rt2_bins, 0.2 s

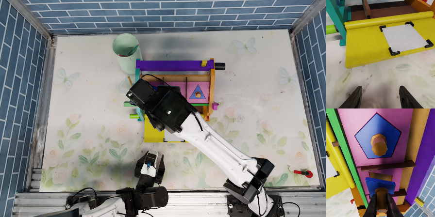R 368 1 224, 54 -16 -83, 83 -6 55, 13. L 182 68 41, 83 -24 -50, -27 -96 1, 55. Camera 154 18 868, 26 2 -97, -1 -100 -2

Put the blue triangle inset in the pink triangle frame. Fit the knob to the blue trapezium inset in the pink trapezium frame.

0 128 128 128 128 129 128 255 128 128 128 128 128 128 102
